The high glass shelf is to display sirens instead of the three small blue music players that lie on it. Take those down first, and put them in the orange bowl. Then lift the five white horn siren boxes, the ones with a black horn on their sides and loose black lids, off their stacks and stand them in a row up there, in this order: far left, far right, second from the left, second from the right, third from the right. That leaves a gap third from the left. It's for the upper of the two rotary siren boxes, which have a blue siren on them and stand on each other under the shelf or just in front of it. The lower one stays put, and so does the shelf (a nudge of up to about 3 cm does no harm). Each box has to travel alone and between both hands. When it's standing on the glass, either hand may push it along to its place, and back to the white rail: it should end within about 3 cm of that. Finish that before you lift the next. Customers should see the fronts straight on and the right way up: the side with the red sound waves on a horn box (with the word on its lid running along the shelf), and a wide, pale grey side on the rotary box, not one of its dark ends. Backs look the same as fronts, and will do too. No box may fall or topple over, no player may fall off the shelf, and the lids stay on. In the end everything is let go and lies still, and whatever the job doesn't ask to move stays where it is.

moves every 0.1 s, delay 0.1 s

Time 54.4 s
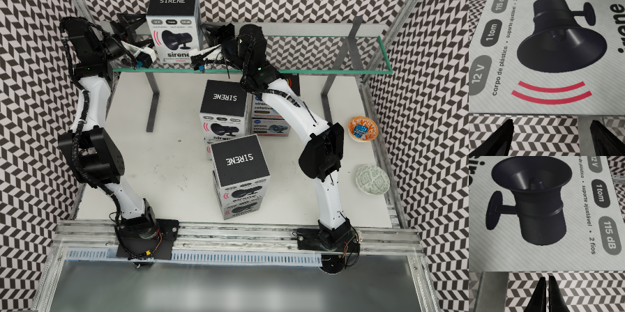C563 R474625419429492570500401489000 L437629420575501566498600501077

R500502501
R500502501
R500502501
R499503501
R499502501
R499502501
R500502501
R500502501
R500502501
R499502501
R502500496500498500500 L495499495496495496500
R504499492500497500500 L490498490492491492500
R511496484499496500500 L484494477489485488500
R519483476501495501500 L481487467489481486500
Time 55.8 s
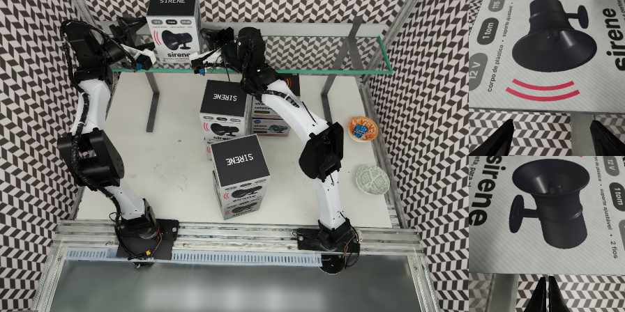C563 R474632419428498569496400494000 L435631417571502570503600494077

R525469470503495503500 L484486466489478484460
R527463469504495504500 L488487471489477482460
R526467468504494504500 L496493481488476479460
R524476469503494503500 L502499489487475476463
